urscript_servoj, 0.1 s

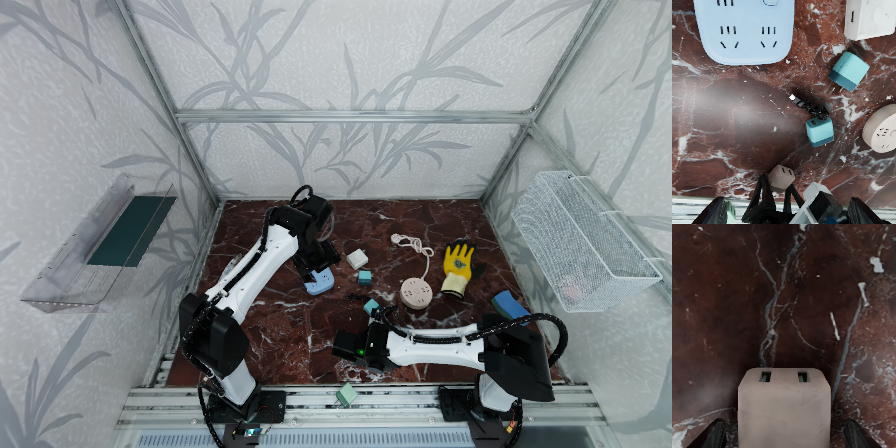R joints 74 101 60 -48 14 84, 124 -29 20, 25 -6 -97, -18 -98 1, 64. L joints -28 99 97 -77 13 -58, 291 102 198, 4 -29 -96, 47 -84 27, 64. Camera -80 77 864, 63 -1 -78, -1 -100 1
servoj([1.2929, 1.7666, 1.0455, -0.8306, 0.2492, 1.4737]) # right
rq_move(80) # right
servoj([-0.4914, 1.7202, 1.6946, -1.3367, 0.2337, -1.0195]) # left
rq_move(81) # left

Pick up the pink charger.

servoj([1.2929, 1.7666, 1.0440, -0.8290, 0.2492, 1.4736]) # right
rq_move(183) # right
